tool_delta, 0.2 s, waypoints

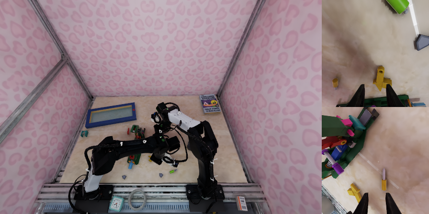R -33 797 431, -39 92 -8, 75 37 55, 26. L -29 829 289, -8 99 10, -48 4 -87, 33. Camera 884, -1 77 64, 100 2 0

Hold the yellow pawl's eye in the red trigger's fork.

R500500500500500500501 L493509504495494503501
